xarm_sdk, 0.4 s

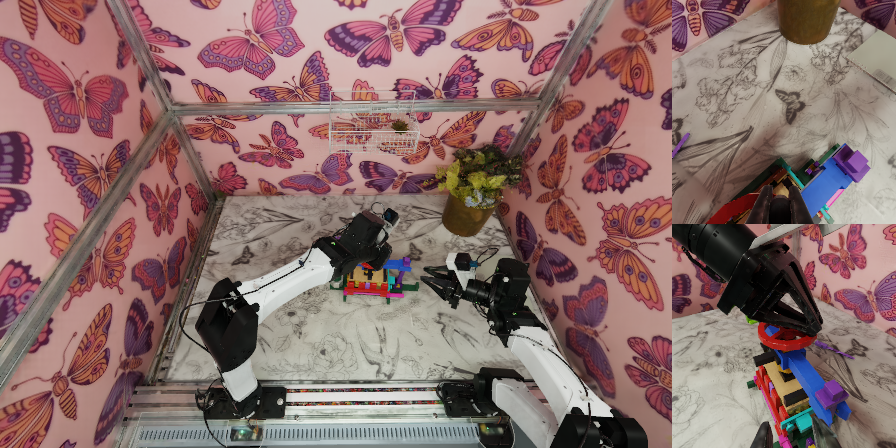R 251 -168 214, 49 86 -16, 87 -49 1, 23. L 343 -65 213, 54 -55 -64, -72 -70 0, 13. Camera -120 61 885, 63 1 -78, -1 -100 -2
right.set_servo_cartesian([250.8, -167.6, 213.9, 176.8, -80.8, 63.8])
right.set_gripper_position(200)
left.set_servo_cartesian([342.7, -64.6, 212.5, -180.0, -50.5, -45.9])
left.set_gripper_position(119)

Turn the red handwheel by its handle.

right.set_servo_cartesian([250.9, -167.5, 214.0, 175.8, -80.8, 64.7])
right.set_gripper_position(203)
left.set_servo_cartesian([323.1, -66.4, 211.3, -180.5, -50.2, -44.4])
left.set_gripper_position(66)
